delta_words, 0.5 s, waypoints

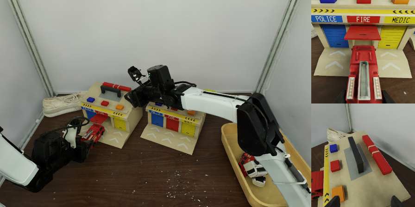R -91 478 660, -70 40 59, 64 0 77, 60. L -267 599 513, 32 38 87, 94 -1 -34, 41. Camera 669, 0 63 78, 100 0 0

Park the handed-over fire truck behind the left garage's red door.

R left 1 down 1 near 1 tipaway 0 open 1 L right 1 away 11 tipaway 1 cw 1 tipleft 1 close 41
